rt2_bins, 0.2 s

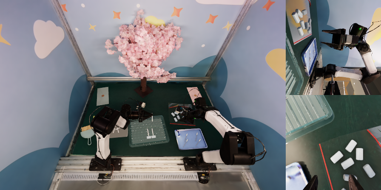R 293 -229 99, 29 46 -84, 92 -37 12, 48. L 291 6 136, -1 -100 0, 2 0 100, 4. Camera -128 66 883, 63 0 -77, 0 -100 0

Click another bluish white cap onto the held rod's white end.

0 133 106 120 98 158 80 126 128 128 128 128 128 128 253
